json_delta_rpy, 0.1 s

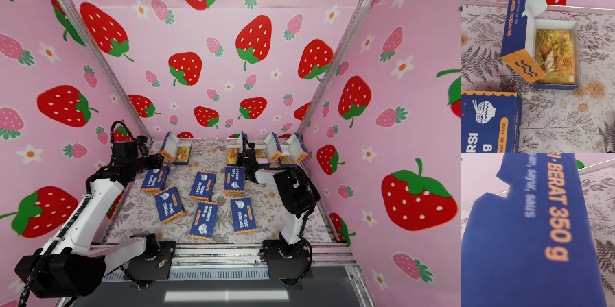R 475 -132 111, 87 16 -47, -2 -94 -35, 43. L 347 314 260, 76 2 -65, 6 -100 4, 74. Camera -73 -51 800, 64 -1 -77, -1 -100 0

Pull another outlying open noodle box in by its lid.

{"right": {"position": {"x": -0.5, "y": 6.4, "z": -1.9}, "rotation": {"roll": -0.1, "pitch": 0.4, "yaw": -1.8}, "grip": 0.31}, "left": {"grip": 0.78}}
